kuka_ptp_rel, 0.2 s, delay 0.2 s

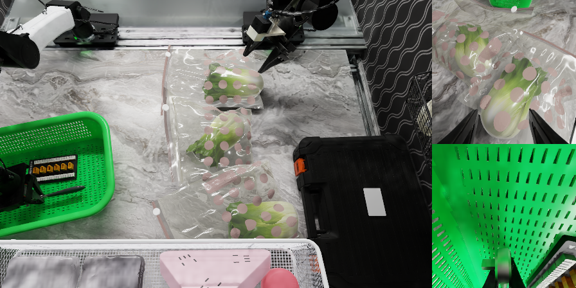R joints -6 155 149 -78 -11 70, 535 -325 30, 12 19 -98, -96 -24 -16, 11. L joints 10 48 31 -47 45 55, 200 220 138, 43 -64 -64, -82 -57 1, 62. Camera 677 113 716, -38 0 -92, 1 100 0

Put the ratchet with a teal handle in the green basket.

R: PTP_REL {A1 -0.02, A2 -0.40, A3 -0.51, A4 0.30, A5 -0.08, A6 0.14}
R: GRIP(0.0)
L: GRIP(62.8)
